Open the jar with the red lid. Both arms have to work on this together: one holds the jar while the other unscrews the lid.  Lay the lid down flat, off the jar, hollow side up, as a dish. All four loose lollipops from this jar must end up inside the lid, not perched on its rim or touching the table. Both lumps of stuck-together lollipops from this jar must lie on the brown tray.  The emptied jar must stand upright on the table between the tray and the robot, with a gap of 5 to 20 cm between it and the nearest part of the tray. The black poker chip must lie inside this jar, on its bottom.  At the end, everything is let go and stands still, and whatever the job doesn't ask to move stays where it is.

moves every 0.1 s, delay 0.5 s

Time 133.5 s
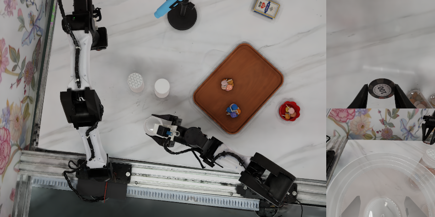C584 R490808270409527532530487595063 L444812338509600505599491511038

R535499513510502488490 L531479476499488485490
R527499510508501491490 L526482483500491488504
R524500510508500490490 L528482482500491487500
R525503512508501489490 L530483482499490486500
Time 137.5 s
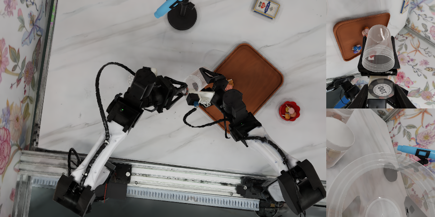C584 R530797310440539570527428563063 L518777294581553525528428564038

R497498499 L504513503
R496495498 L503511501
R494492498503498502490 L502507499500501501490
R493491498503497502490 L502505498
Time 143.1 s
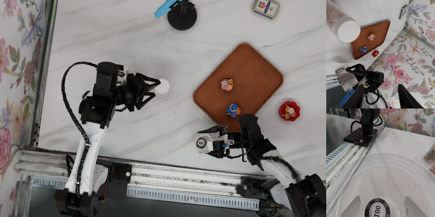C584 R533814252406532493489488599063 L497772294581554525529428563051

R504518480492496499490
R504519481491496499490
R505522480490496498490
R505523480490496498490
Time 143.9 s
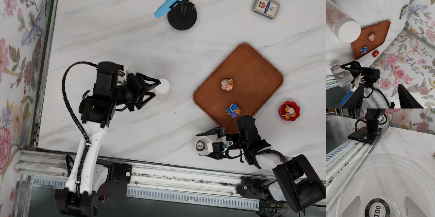C584 R532821251405529489486489598063 L497773294580554524529428563051

R505514478489496497490
R506515478489496497490
R505513481490497497490
R504509487493498498490
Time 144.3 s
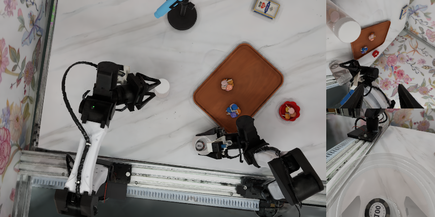C584 R532822251405529489486489598063 L497773294580554524529428563051

R502504493496498499490
R500502497
hold
hold
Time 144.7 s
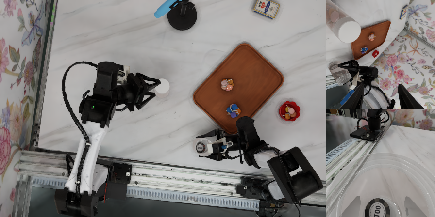C584 R533824248405529487484493599063 L497773294580554524529428563051

hold
R499500502
R499500502
R499500502
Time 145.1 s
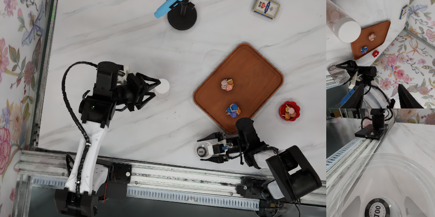C584 R534826245406529484483499598063 L497773294580554524529428563051

hold
hold
R500500501501501500523
R500500501501501500523
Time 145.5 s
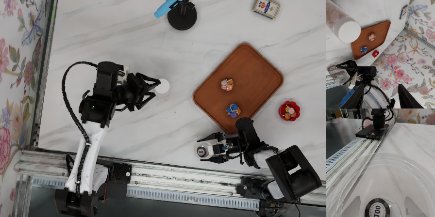C584 R534826245406529483482499598063 L497773294580554524529428563051

R500500501501501500521
hold
hold
hold
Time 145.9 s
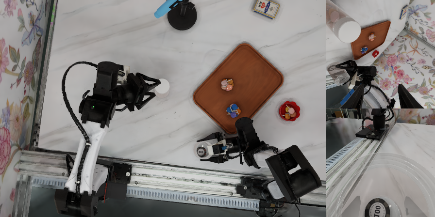C584 R534826245406529483482499598064 L497773294580554524529428563051

R504496500499500499509
R508491500499500499509
R512484501499500499505
R514478503
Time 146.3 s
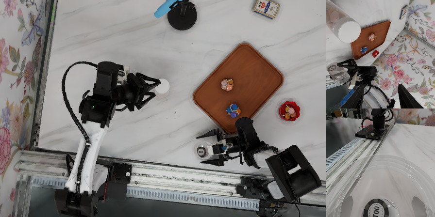C584 R534826246406529483482498598085 L497773294580554524529428563051

R515477502499500500500
R516478498497499499500
R516478495496499499500
R516476495495499499500
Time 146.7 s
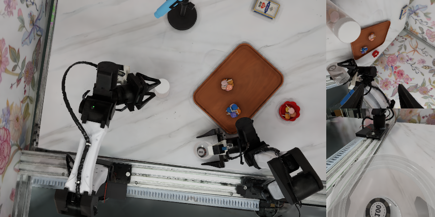C584 R535825245406530484482498598093 L497773294580554524529428563051

R516474495495499499500
R516471496495499499500
R517467497496501498500
R517463498496502497500
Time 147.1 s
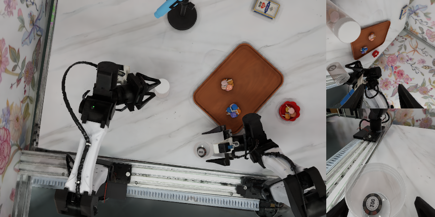C584 R539818249406532487485494599093 L497773294580554524529428563051

R517461498495503496500
R518461500495504494500
R516468498495504494500
R514474496495503494500
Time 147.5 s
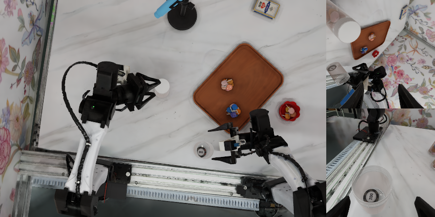C584 R543811251407535489486494599093 L497773294580554524529428563051

R509484492494502496500
R506491492495501497500
R504494493496501499500
R503494495
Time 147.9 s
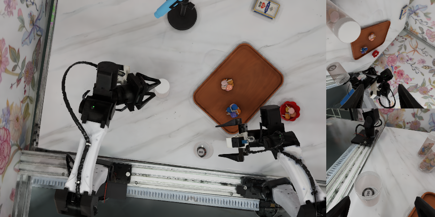C584 R547799255408538493490493599093 L497773294580554524529428563051

R503493497
R503493498
R502493498
R501494499
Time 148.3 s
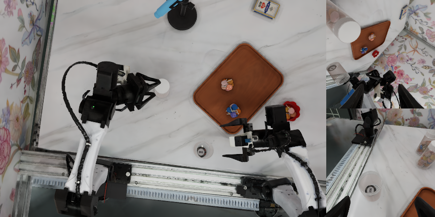C584 R549796254409542493492497600093 L497773294580554524529428563051

R500497499
hold
hold
hold
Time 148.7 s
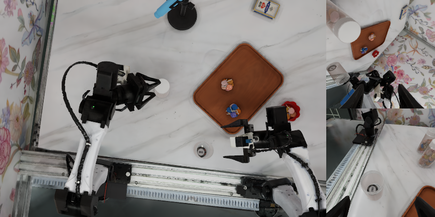C584 R550795253409542493492499600093 L497773294580554524529428563051

hold
hold
hold
hold
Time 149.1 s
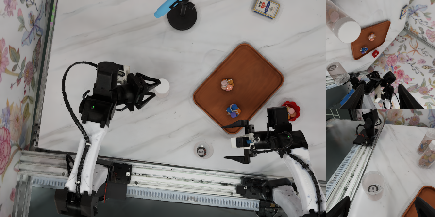C584 R550794253409542493492499600093 L497773294580554524529428563051

hold
hold
hold
hold
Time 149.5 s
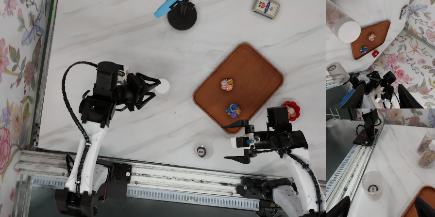C584 R550794253409542493492499600093 L497773294580554524529428563051

hold
hold
hold
hold
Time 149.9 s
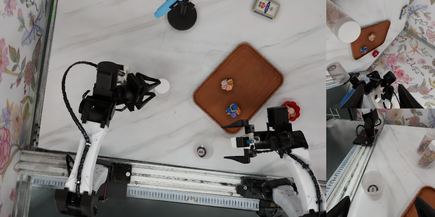C584 R550794253409542493492499600093 L497773294580554524529428563051

done
